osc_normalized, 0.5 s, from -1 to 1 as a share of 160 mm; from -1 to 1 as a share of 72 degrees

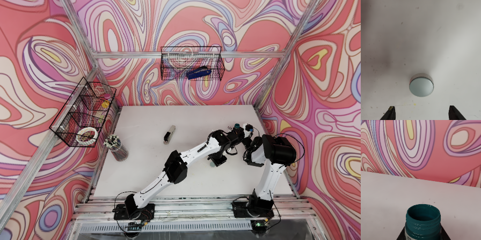R 452 -312 95, 94 33 -2, 33 -94 -1, 32. L 243 -135 59, 1 -3 -100, -87 -49 0, 53. Camera -124 67 892, 64 -1 -77, -1 -100 0

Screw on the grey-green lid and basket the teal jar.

[0.000, 0.000, 0.000, 0.000, 0.000, 0.000, 1.00, 0.009, -0.002, -0.215, 0.019, 0.010, 0.001, -0.15]
